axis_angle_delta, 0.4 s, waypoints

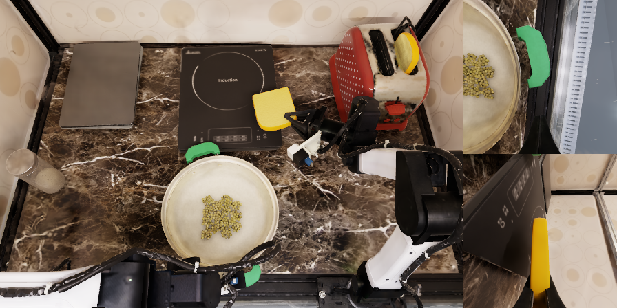R 416 -155 112, 46 86 -23, 13 19 97, 11. L 13 51 127, 5 -36 -93, -99 -10 -1, 0. Camera -6 -8 847, 40 0 -92, 0 -100 -1

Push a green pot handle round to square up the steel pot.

right position: 0.8 -1.7 5.0; rotation: 0.53 0.53 -0.66 15.3; gripper: 1.0
left position: 0.1 -0.1 -4.4; rotation: 0.23 0.94 0.25 0.5
